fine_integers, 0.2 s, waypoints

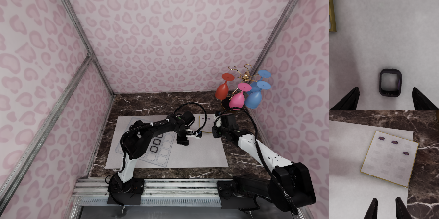R 315 -228 108, 57 12 -81, 21 -98 0, 27. L 278 -45 46, 1 -30 -95, -99 14 -6, 75. Camera -117 36 887, 60 6 -79, 4 -100 -5
31467,-22824,10787,-29131,-3054,-9393,2679,27779,-4539,4613,19136,-22267,3523,7506

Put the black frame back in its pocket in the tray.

31472,-22823,10794,-29122,-3053,-9413,2968,27188,-4124,3183,18741,-22393,2653,7567
